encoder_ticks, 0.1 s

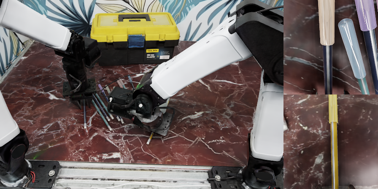R joints 71 105 56 -43 30 95, 173 -60 14, 44 -19 -87, -40 -92 0, 27. L joints -25 97 53 -45 0 -40, 247 188 14, -1 -1 -100, 25 -97 0, 26. Camera -214 -4 534, 71 -1 -70, 2 -100 3
2852,3245,2688,1563,2390,3128,27,1767,3157,2653,1539,2046,1591,26

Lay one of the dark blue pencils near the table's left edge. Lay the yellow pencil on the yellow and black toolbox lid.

2846,3250,2674,1585,2398,3115,26,1766,3155,2642,1544,2048,1591,0
